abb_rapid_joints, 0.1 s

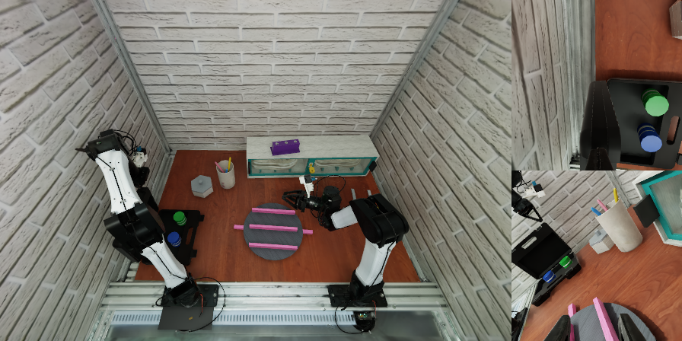R joints 15 110 35 70 -56 32, 351 -64 124, 32 95 -5, 75 -29 -59, 36. L joints 31 111 125 -92 -2 31, 327 504 242, 16 13 -98, 0 -99 -13, 0. Camera -117 65 879, 63 0 -78, 0 -100 0
T_ROB_R: MoveAbsJ [15.3,109.7,35.5,69.8,-56.3,32.2], vmax, fine, tool0;
T_ROB_R: g_MoveTo 36.0;
T_ROB_L: MoveAbsJ [31.4,110.7,124.6,-92.1,-1.7,31.5], vmax, fine, tool0;
T_ROB_L: g_MoveTo 0.0;

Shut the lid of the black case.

T_ROB_R: g_MoveTo 36.2;
T_ROB_L: MoveAbsJ [34.2,107.4,122.5,-90.8,-0.8,38.8], vmax, fine, tool0;
